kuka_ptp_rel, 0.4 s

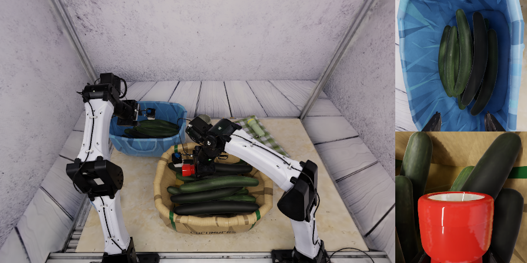R joints 49 119 121 -78 -13 -46, 280 57 186, 2 32 -95, 100 8 5, 48. L joints 5 125 144 -83 16 101, 487 302 262, 44 -25 -86, -88 9 -47, 39. Camera -70 61 803, 66 -1 -75, -3 -100 -1

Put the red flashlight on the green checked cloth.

R: PTP_REL {A1 0.07, A2 0.25, A3 0.48, A4 -0.35, A5 0.05, A6 0.17}
R: GRIP(47.9)
L: GRIP(39.8)
